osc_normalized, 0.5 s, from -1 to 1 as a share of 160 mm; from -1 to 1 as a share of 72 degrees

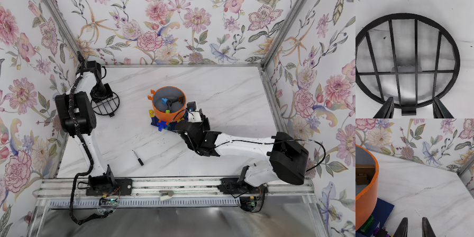R 285 -97 189, 95 -16 -26, -7 -95 31, 17. L 444 383 69, 17 7 -98, 48 -87 2, 46. Camera -159 4 903, 50 -1 -87, -1 -100 0

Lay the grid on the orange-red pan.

[0.000, 0.000, 0.000, 0.000, 0.000, 0.000, 0.61, -0.001, 0.000, 0.002, 0.003, -0.002, 0.000, 0.01]
